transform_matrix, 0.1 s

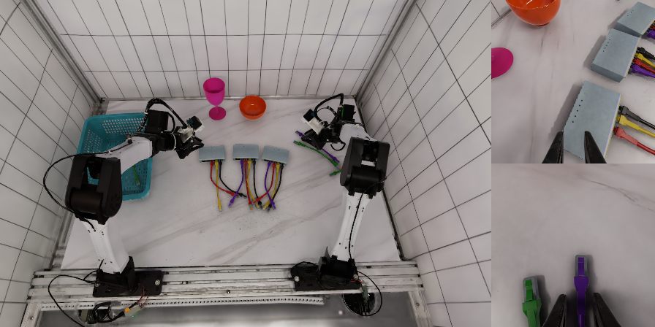R 532 -314 14, 44 55 -71, 77 -64 -2, 23. L 464 105 81, 35 -70 -63, -89 -45 1, 16. Camera -81 -39 915, 48 -2 -88, -3 -100 1
right matrix: 0.458 0.772 0.441 0.532 0.537 -0.635 0.555 -0.314 0.708 -0.017 -0.706 0.014; gripper: 0.023
left matrix: 0.288 -0.893 0.346 0.464 -0.556 -0.450 -0.698 0.105 0.779 0.009 -0.627 0.081; gripper: 0.016

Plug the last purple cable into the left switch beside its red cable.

right matrix: 0.458 0.772 0.440 0.532 0.539 -0.635 0.553 -0.314 0.707 -0.017 -0.707 0.014; gripper: 0.024
left matrix: 0.297 -0.891 0.343 0.463 -0.558 -0.454 -0.695 0.105 0.775 0.015 -0.632 0.078
